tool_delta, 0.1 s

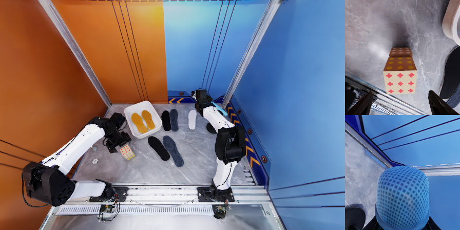R 256 544 612, 50 41 76, 44 -88 19, 38. L -310 638 291, 1 100 0, 76 -1 65, 80. Camera 788, 0 76 65, 100 1 0

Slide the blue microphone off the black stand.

R534500499501496500493 L500500500500500500499
